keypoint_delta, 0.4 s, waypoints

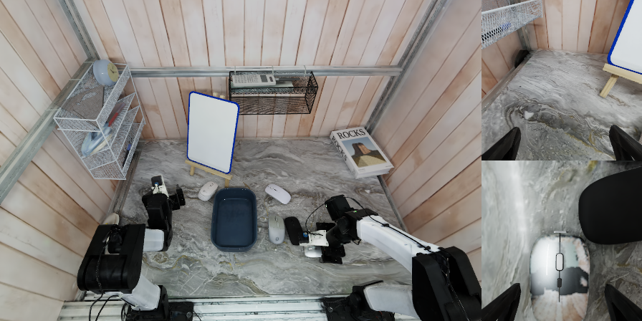R 279 851 298, -23 97 2, 3 -1 100, 83. L -290 779 493, -22 32 92, 97 1 23, 90. Camera 881, 0 77 63, 100 0 0

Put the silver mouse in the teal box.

R500508499500499503502500494 L500500500
